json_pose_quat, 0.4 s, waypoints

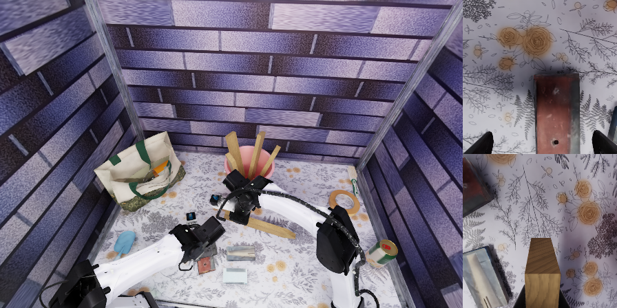R 307 29 113, 14 25 -96, 96 -27 7, 18. L 201 169 83, 37 9 -92, 23 -97 -1, 88. Camera -115 51 885, 70 -1 -71, -1 -100 1
{"right": {"position": [0.307, 0.029, 0.113], "rotation": [0.056, -0.784, -0.604, -0.133], "gripper": 0.018}, "left": {"position": [0.201, 0.169, 0.083], "rotation": [0.026, -0.975, -0.111, -0.193], "gripper": 0.088}}

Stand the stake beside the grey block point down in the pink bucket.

{"right": {"position": [0.322, 0.011, 0.171], "rotation": [0.075, -0.809, -0.545, -0.208], "gripper": 0.000}, "left": {"position": [0.201, 0.181, 0.088], "rotation": [0.026, -0.977, -0.106, -0.184]}}
